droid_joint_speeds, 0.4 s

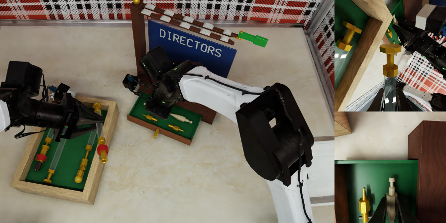R joints 37 129 96 -39 -5 -29, 400 5 24, 21 26 -94, 90 -42 9, 14. L joints -3 92 55 -38 55 -38, 299 149 132, 10 -83 -55, 40 -48 78, 14. Camera -6 0 755, 47 -4 -88, -2 -100 3

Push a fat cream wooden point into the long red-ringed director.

[0.00, -0.08, 0.10, -0.18, 0.00, 0.00, 0.90, -0.02, -0.28, -0.23, 0.25, -0.22, -0.42, 1.00]
